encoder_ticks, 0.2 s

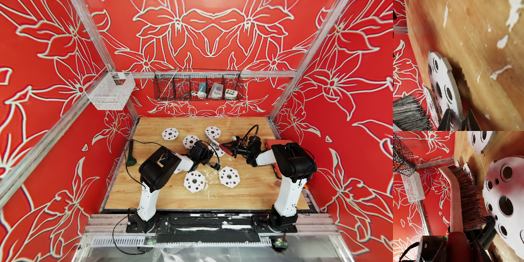R joints 8 118 45 52 -61 83, 393 -102 98, 33 93 -16, -22 -9 -97, 30. L joints -39 119 56 27 7 95, 381 -30 31, 55 -60 -58, -39 43 -82, 14. Camera -60 64 791, 64 1 -76, 0 -100 -1
2141,3386,2558,2644,1354,2991,30,1601,3400,2684,2358,2127,3131,14

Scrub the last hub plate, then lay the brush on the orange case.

2137,3434,2560,2685,1354,2990,0,1601,3400,2684,2358,2127,3131,10
